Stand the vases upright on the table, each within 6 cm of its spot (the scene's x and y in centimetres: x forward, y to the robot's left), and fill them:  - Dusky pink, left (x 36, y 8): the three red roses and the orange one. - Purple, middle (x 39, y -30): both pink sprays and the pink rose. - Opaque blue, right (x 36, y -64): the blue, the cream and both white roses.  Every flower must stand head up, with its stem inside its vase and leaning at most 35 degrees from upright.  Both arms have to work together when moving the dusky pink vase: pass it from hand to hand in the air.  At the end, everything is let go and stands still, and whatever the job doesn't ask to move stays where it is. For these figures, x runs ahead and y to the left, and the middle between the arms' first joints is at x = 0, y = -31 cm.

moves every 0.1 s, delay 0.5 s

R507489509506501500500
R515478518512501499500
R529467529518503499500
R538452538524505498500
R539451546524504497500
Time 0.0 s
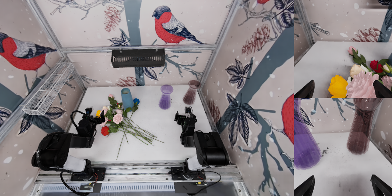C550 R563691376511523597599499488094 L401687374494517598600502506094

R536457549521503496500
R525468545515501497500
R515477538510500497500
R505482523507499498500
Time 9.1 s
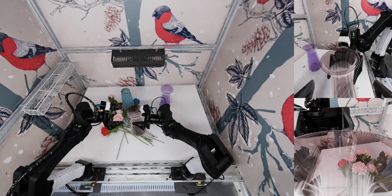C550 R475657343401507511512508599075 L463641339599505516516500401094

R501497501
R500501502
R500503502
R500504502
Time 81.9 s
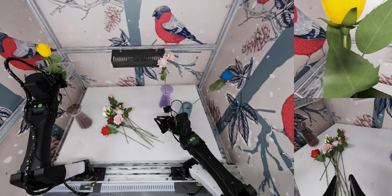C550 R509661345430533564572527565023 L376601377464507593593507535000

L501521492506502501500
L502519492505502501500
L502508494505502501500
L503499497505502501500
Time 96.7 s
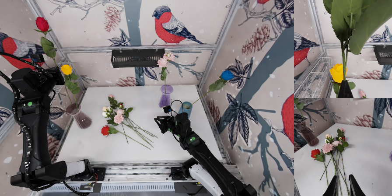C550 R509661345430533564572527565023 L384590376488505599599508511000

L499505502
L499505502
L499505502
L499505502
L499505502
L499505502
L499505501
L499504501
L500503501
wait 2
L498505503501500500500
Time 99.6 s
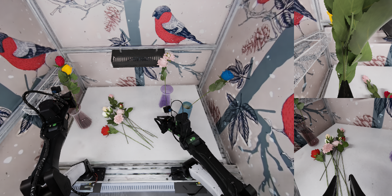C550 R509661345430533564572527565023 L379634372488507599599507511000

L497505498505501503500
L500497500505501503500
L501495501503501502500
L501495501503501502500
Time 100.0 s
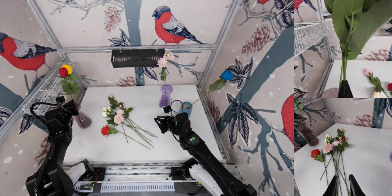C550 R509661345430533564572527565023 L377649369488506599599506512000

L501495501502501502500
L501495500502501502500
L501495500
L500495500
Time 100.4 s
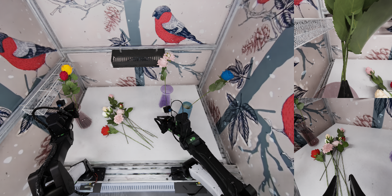C550 R509661345430533564572527565023 L376652368488504599599507512000

L500496500
L500498500
hold
hold
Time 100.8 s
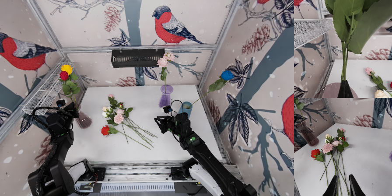C550 R509661345430533564572527565023 L376652368488503599599507511000

hold
hold
L500499500500500500530
L500499499500500500530
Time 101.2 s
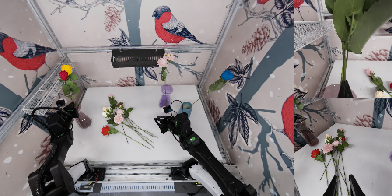C550 R509661345430533564572527565023 L376651368489502599599507511000

L501501498499500500521
L502503498498501499500
L505505485497502498500
L508507473496503497500
L510507458495503496500
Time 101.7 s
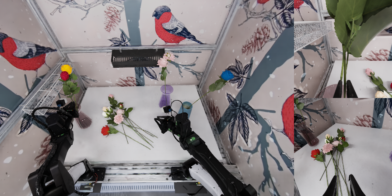C550 R509661345430533564572527565023 L376651368489502599599508511019

L512510452494503495500
L511516455490502492500
L510523461487501488500
L516535481479501481500
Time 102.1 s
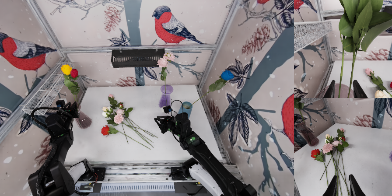C550 R509661345430533564572527565023 L376650366489502599599508511030

L522541497474500476500
L534545513467502474500
L538544517463500475500
L541546517459497479495
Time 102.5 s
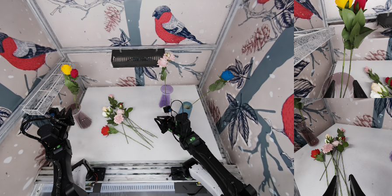C550 R509661345430533564572527565023 L378645351487498599599510513030

L543547514456495483495
L547545510455492487494
L548541507456490490500
L550540504456486494500
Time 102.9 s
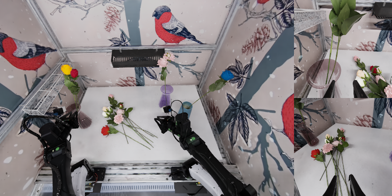C550 R509661345430533564572527565023 L388652351496520598600496505030

L551537501458484497500
L552537499460481501500
L550538496461479504500
L549538491463476507493
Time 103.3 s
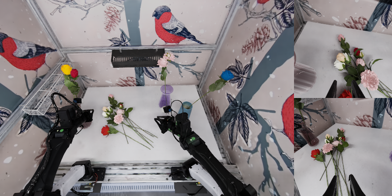C550 R509661345430533564572527565023 L408663360510557582598481502024

L548537488464475510493
L547538487467475511500
L545539488469476511500
L528545490476481510500
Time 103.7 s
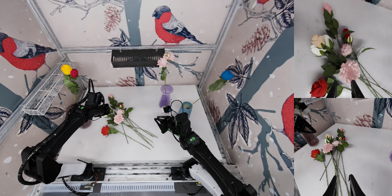C550 R509661345430533564572527565023 L431672367510583554597479514024

L514550492481485508500
L495546484485490508500
L487538484488494508500
L486523485492496507500
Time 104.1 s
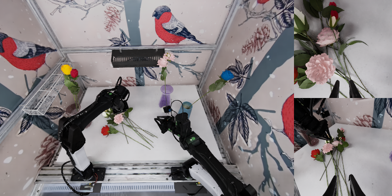C550 R509661345430533564572527565023 L455683372502596528594488533017

L487516485492497506500
L487511486493497506500
L487510486493497506500
L486510485492497506500
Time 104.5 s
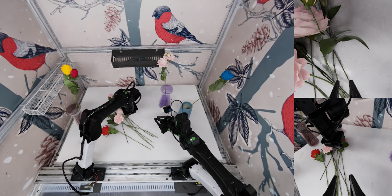C550 R509661345430533564572527565023 L464697373496599515590497544017

L486510484492497507500
L487509485492497506500
L489508486493498506500
L491506489495499505500
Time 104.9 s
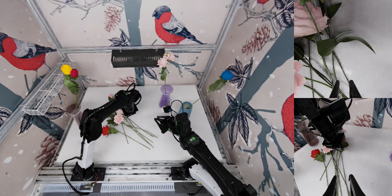C550 R509661345430533564572527565023 L464699373496599515590497544017

L494503493497500503500
L496501497
hold
L499499501
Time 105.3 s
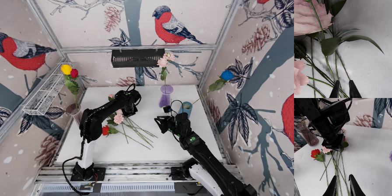C550 R509661345430533564572527565023 L462700372494599512589500546017

L500498502
L500498502
L501498502
L501498502
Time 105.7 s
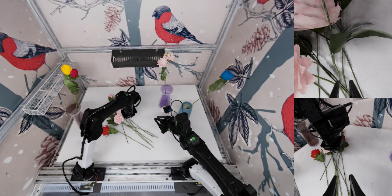C550 R509661345430533564572527565023 L460702369491599507588505546017

L501498502
L501498502
L501498501
L501498501
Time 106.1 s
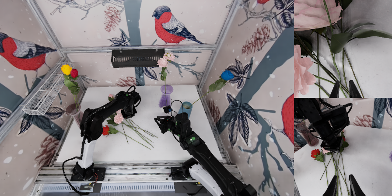C550 R509661345430533564572527565023 L460702369490599507588505546017

L501498501
L501498501
L501498501
L501498501
L501507504501500500500
L501515507502500500500
L500523507
L498528504
L498529503
L498529503499500502500
L497528502
L496527500497500502500
L496520498497500502500
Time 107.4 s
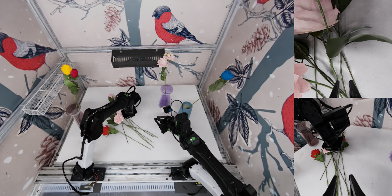C550 R509661345430533564572527565023 L460704371491599510588503547017

L498514499
L499511498
L499510497
L498510497
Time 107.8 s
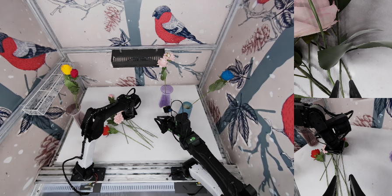C550 R509661345430533564572527565023 L460710371490599510588504547017

L498510497
L498509497
L499507498
L499503499
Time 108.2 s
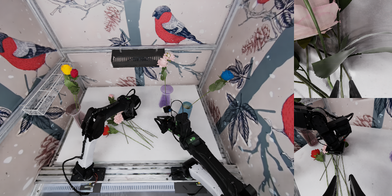C550 R509661345430533564572527565023 L459712371490599509588504547017

hold
hold
hold
L500499500501500500483
L500500500501500500483
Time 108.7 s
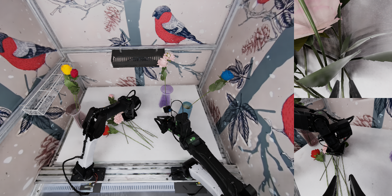C550 R509661345430533564572527565023 L459715371489599507588507547017

L500499500500500500495
hold
hold
hold
hold
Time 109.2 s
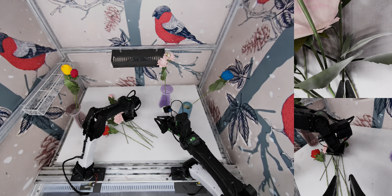C550 R509661345430533564572527565023 L459715371489599507588507546004

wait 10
L494492505503500503498
L488485510505500506498
L483478515508500508498
L480472521510500509498
L479467524511500509498
L478463526513500509498
L478459527514500510498
L477457526514501510499
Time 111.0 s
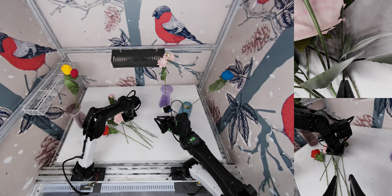C550 R509661345430533564572527565023 L458714371487599508588508546003

L475452529515501511499
L473449530516501511499
L471445532517500512499
L470443533518500512499
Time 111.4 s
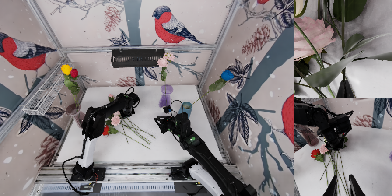C550 R509661345430533564572527565023 L452709377479597515587512547003

L468439534519500513499
L467437533519500513499
L466432532520499513499
L465428532521499513499
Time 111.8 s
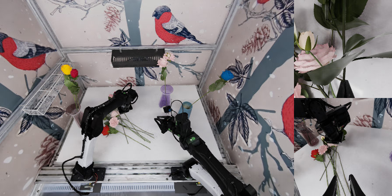C550 R509661345430533564572527565023 L446701384470592524587516547003

L464423529522498513499
L464420526522498513499
L466415522523497512499
L468412519523497511499
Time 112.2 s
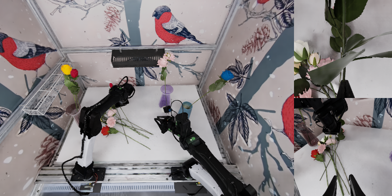C550 R509661345430533564572527565023 L438689394460585536585519549003

L471409513524497510499
L474408508523497509499
L474404498523498506499
L474400491523499503499
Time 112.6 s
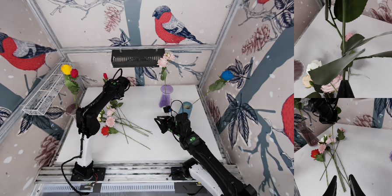C550 R509661345430533564572527565023 L428674402451573547582521553003

L471400477520502501499
L470398469520505499499
L468401461517508502499
L469405459515510505499
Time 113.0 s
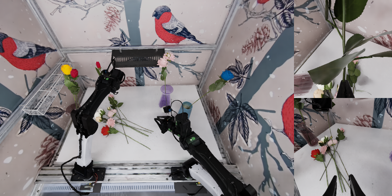C550 R509661345430533564572527565023 L420654407444560557580520557003

L465416464513510510499
L461426470511509513499
L452435478510505515499
L445439482511502515499
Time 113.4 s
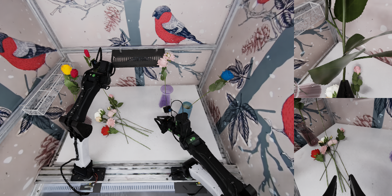C550 R509661345430533564572527565023 L412630401444550566580513558003

L440444484512499515499
L438446485514497515499
L441449487516496514499
L445452490517496513499
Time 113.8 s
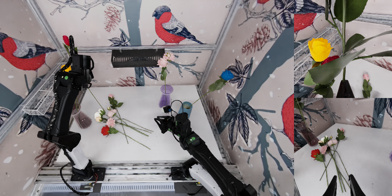C550 R509661345430533564572527565023 L397606388444539573582516555003

L457462494516498510499
L467471498514499507499
L485474501513501505499
L498472501513503504499
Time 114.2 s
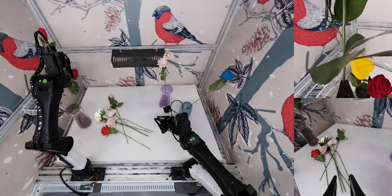C550 R509661345430533564572527565023 L374596381434529569575526561003

L505471501513504503499
L505473501512504503499
L506474500512504503499
L506474500512504503499
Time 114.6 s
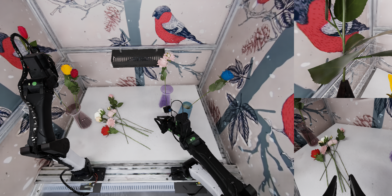C550 R509661345430533564572527565023 L357594378426522563567530568003

L505475499511503502499
L503478498510502502499
L502484499507501501499
L501489499505500501499
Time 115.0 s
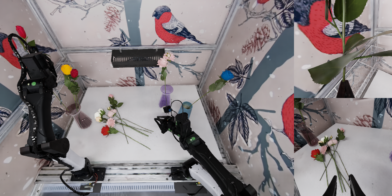C550 R509661345430533564572527565023 L356593378426521564567530568003

L500495500
hold
hold
hold
